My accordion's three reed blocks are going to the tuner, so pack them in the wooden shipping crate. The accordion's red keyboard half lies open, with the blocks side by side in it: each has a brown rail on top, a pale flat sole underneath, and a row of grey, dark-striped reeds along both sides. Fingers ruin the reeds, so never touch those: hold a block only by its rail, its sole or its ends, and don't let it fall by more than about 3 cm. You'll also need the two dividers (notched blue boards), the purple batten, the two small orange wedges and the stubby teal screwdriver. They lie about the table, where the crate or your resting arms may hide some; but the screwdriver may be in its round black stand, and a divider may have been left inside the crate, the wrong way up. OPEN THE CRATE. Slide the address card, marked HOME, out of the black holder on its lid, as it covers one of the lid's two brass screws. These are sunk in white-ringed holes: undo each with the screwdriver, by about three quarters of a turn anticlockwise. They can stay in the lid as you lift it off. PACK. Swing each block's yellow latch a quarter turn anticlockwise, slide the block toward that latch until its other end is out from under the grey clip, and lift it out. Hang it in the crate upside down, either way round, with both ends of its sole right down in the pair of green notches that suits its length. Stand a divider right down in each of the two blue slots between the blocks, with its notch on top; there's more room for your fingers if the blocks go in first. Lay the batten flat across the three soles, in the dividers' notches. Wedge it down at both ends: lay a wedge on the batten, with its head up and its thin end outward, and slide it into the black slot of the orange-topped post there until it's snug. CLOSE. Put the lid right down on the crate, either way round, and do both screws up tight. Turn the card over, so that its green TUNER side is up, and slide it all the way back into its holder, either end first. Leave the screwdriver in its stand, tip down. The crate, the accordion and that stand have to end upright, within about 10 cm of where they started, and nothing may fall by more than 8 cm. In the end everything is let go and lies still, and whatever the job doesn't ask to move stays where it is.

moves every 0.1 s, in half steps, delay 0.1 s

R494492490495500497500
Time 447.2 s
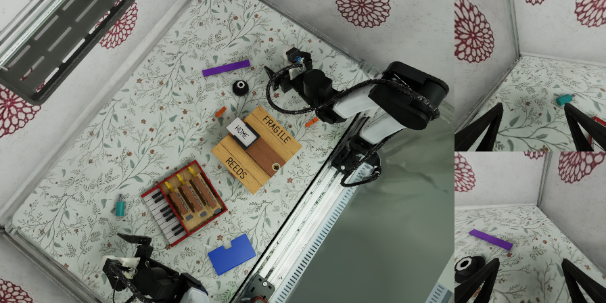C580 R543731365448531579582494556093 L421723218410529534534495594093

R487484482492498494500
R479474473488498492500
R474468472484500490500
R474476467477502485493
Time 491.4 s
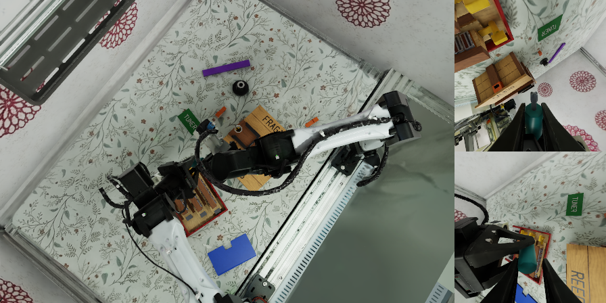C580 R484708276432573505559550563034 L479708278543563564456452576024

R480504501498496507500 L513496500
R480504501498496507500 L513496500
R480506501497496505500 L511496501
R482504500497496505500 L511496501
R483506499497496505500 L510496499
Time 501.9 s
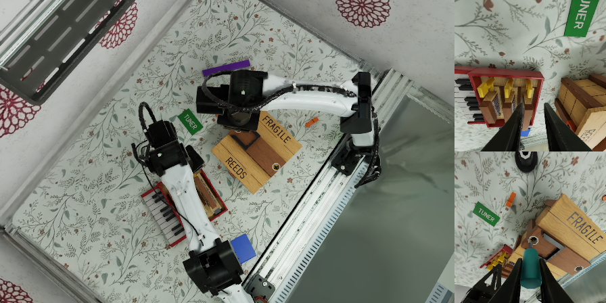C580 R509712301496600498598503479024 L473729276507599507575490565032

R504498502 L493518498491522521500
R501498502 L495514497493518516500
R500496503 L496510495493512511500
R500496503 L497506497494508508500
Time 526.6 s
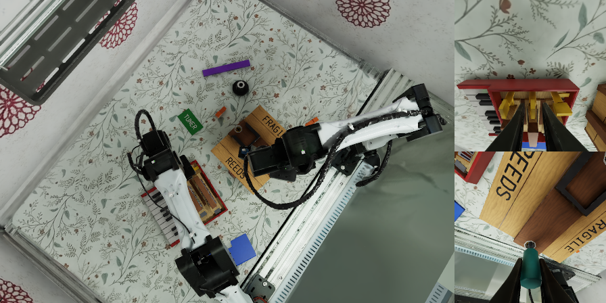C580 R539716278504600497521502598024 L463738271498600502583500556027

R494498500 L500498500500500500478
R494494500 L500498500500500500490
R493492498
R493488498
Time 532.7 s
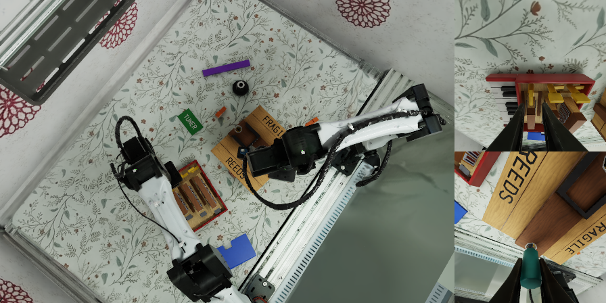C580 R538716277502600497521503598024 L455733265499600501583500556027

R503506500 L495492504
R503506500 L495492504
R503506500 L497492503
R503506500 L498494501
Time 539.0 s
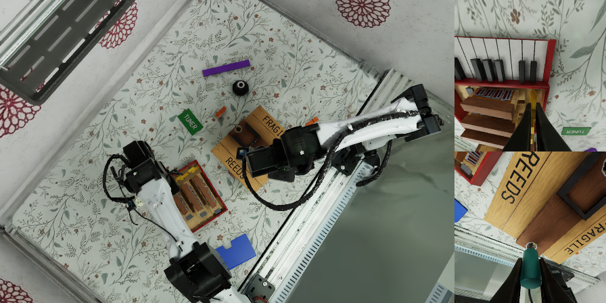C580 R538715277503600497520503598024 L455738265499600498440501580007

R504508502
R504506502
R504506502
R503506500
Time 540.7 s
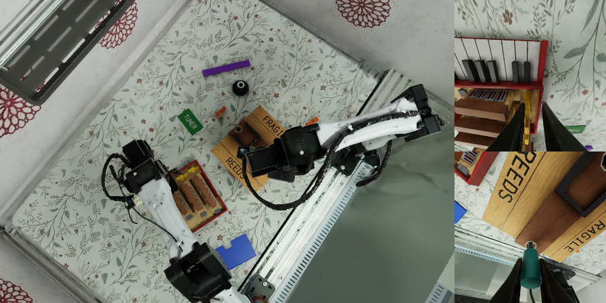C580 R538714277503600497522502598024 L454738267496600500440498580027

R501484502 L506488492
R500484500 L503480495
R500484500 L502474499
R500484500 L502480499
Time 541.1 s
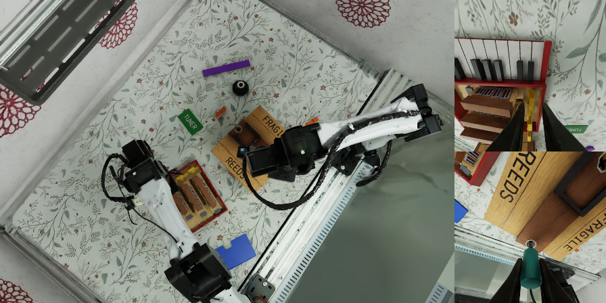C580 R538714277503600497522502598024 L454736266497600498440500580027

R498484501 L503482497
R497486500 L503482497
R497490500 L502478499
R500496500 L500474500
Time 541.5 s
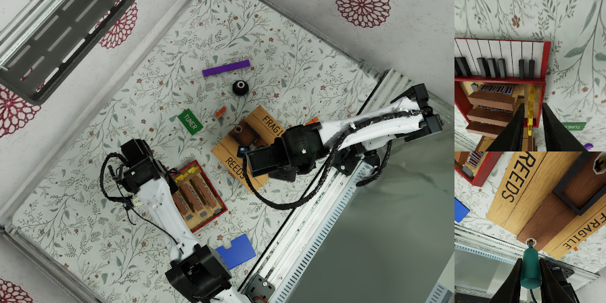C580 R538712277503600497522502598024 L454734265498600498440500580027

L500480500
L502488499
L502494499
L502494499
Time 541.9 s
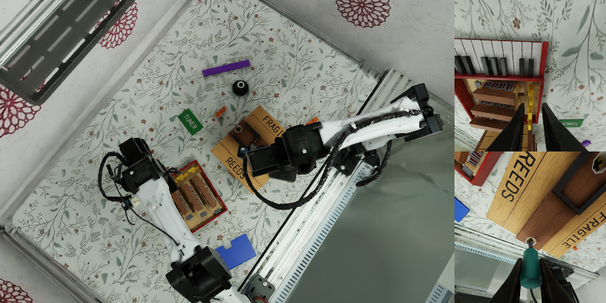C580 R538712277504600497522502598024 L454732265498600498440500580027

L500494500
L500494500
L501494502
L500496503
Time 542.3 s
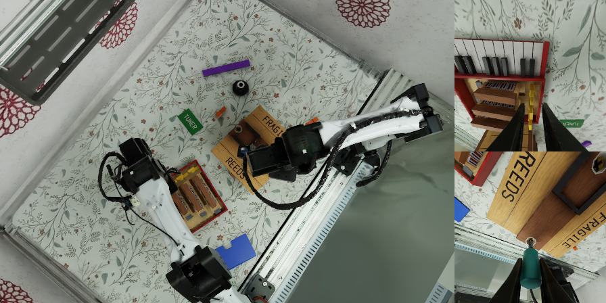C580 R538712277503600497522502598024 L454732265498600497440501580027

L500496503
L500496503
hold
hold
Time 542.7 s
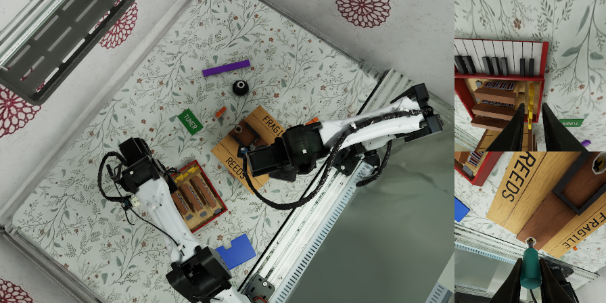C580 R538712277503600497522502598024 L454731265498600498440500580027

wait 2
R498504501
R498506501
R500510500
R500512500
R503514500
R504516502
R506518500
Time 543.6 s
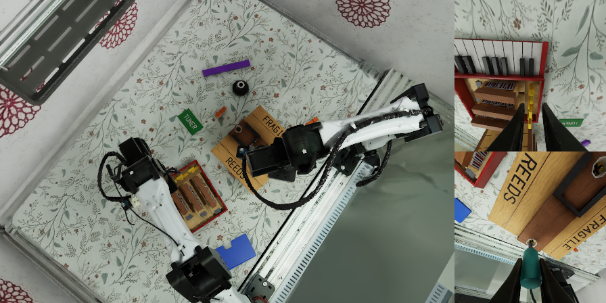C580 R537712277502600497521503598024 L454731265498600498440500580027

R504518502
R506516500
R505516503500504497490
R507516502
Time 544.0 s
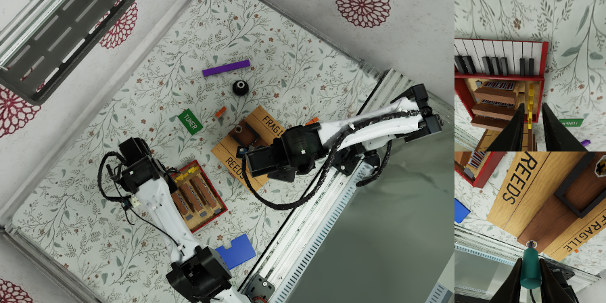C580 R537713277502600497521503598024 L454731265498600498440500580027

R507516502500508497490
R507516502500508497490
R507514502500510497490
R507514502500502497490
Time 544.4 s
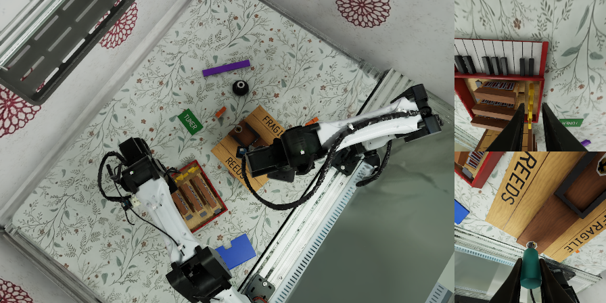C580 R537714277502600497522503597024 L454731265498600498440500580027

R506514500500494497490
R506514500500488497490
R506516500500484497490
R506516500500494497490
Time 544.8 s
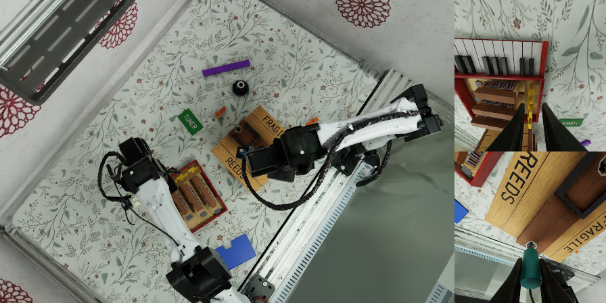C580 R537714277503600497520502598024 L454731265498600498440500580027

R506518500499506498490
R506516500499508498490
R506514500499508498490
R504510499
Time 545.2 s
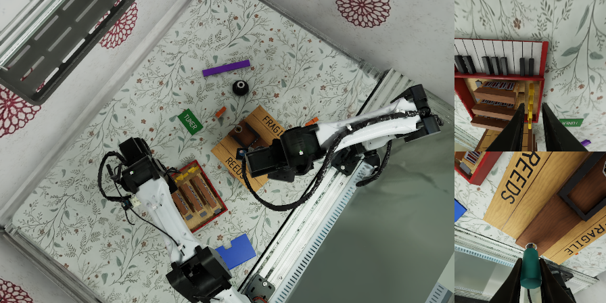C580 R537715277503600497519502598024 L454731265498600498440500580027

R507508499
R507508499
R507508499
R506506500
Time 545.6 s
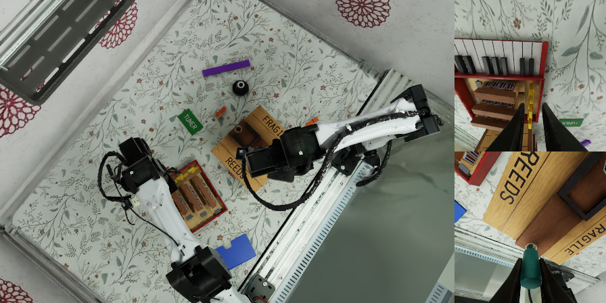C580 R537716277503600497520502598024 L454731265498600498440500580027

R504506499
R504506499
R506506500
R504506502
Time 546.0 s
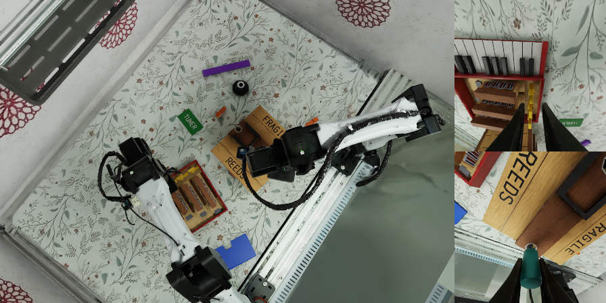C580 R538716277502600497521503598024 L454731265498600498440500580027

R504506502
R503506500
R503506500
R503506500
R503506500
R503506500
R503502500
R503498500
R503494500
R503490500
R504488499
R503484500
R504482502
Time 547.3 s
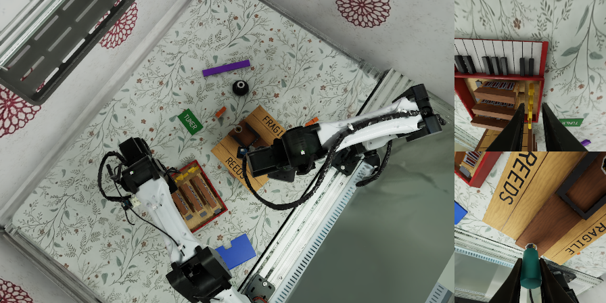C580 R538716277502600497521503598024 L454731265498600498440500580027

R504480502
R506480500
R503480500
R499478498
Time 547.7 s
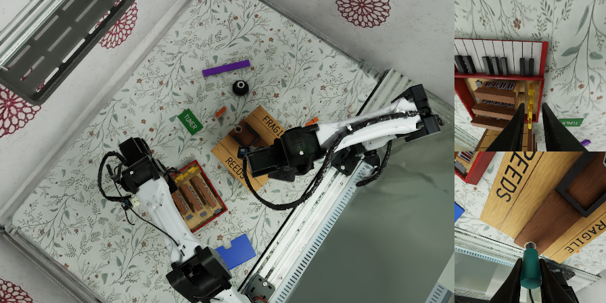C580 R539716278504600497522502598024 L454731265498600498440500580027

R496478498
R496478498
R496482498
R497488500
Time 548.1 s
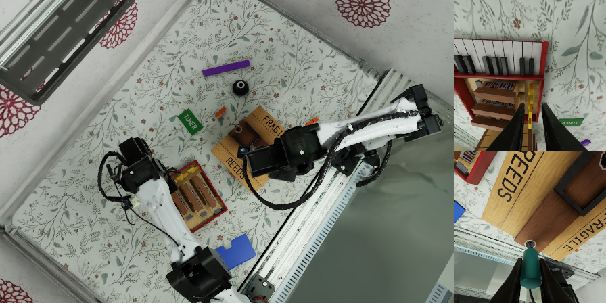C580 R538714278504600497522502598024 L454731265498600498440500580027

R499494498
R497496500
R496496498
R496496498
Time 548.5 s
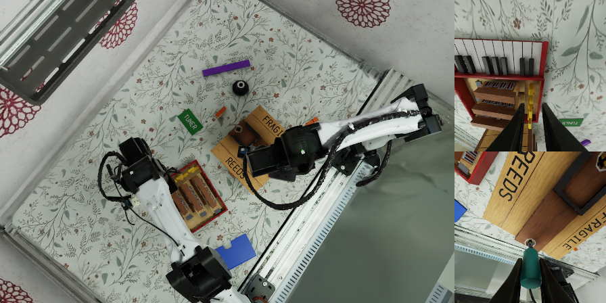C580 R539713278504600497522502598024 L454731265498600498440500580027

R496498498
R499498498
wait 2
R499502498
R499504498
R499506498
R500508500
R500510500
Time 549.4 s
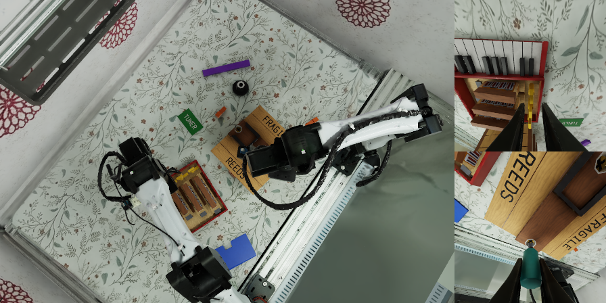C580 R538713277503600497522502598024 L454731265498600498440500580027

R501512502
R503512500
R504514502502504499490
R503512500502506499490
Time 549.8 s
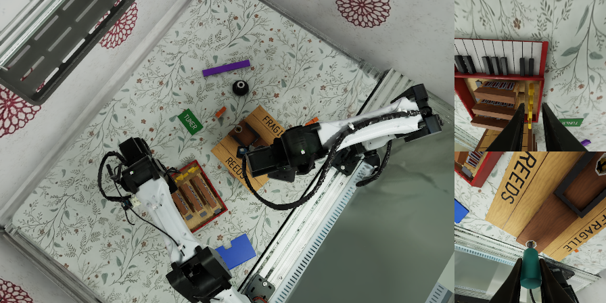C580 R538713277503600497522502598024 L454731265498600498440500580027

R504514502502508499490
R504514502502510499490
R505514503500510497490
R504514502502500499490
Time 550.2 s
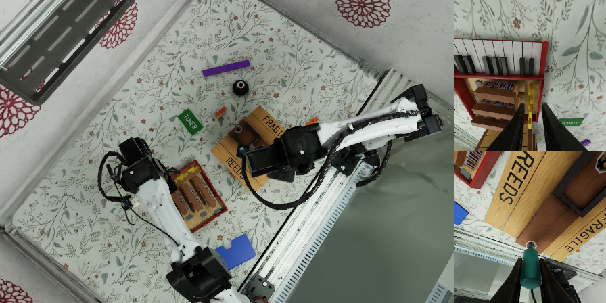C580 R538714277503600497524502597024 L454731265498600498440500580027

R504512502502490499490
R504514502502482499490
R504512502502476499490
R504514502502490499490
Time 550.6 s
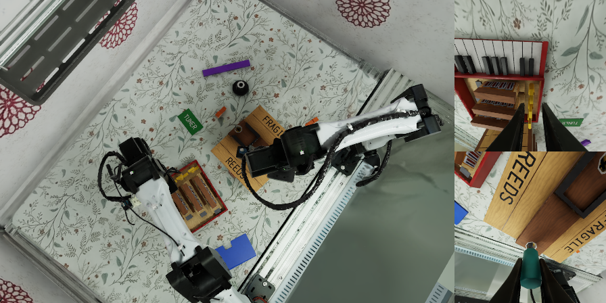C580 R538715277503600497521502598024 L454731265498600498440500580027

R504514502502504499490
R504514502502508499490
R504512502502506499490
R504510502
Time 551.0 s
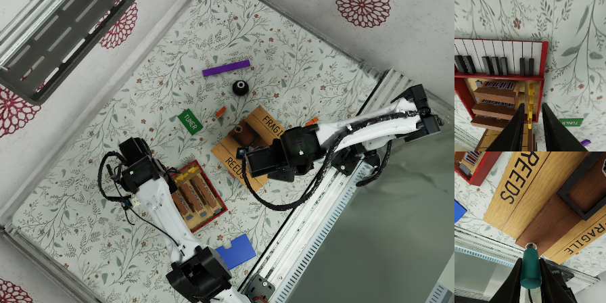C580 R537715277503600497520502598024 L454731265498600498440500580027

R504510502
R505510503
R505510503
R504506502
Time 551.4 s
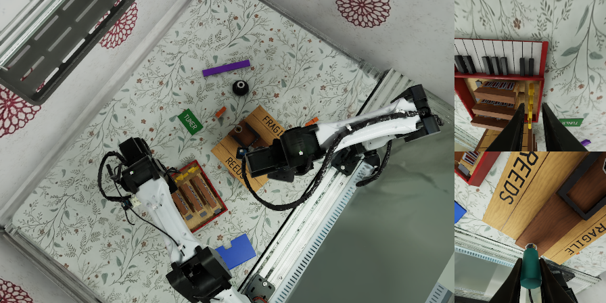C580 R538716277503600497521502598024 L454731265498600498440500580027

R504506502
R504506502
R504506502
R503506500
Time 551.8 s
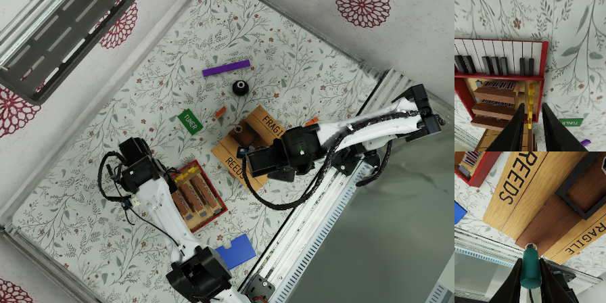C580 R538716277502600497521503598024 L454731265498600498440500580027

R503506500
R503506500
R503506500
R503506500
R503506500
R503502500
R503498500
R503494500
R503490500
R503488500
R503484500
R503482500
R504478502
R504478502
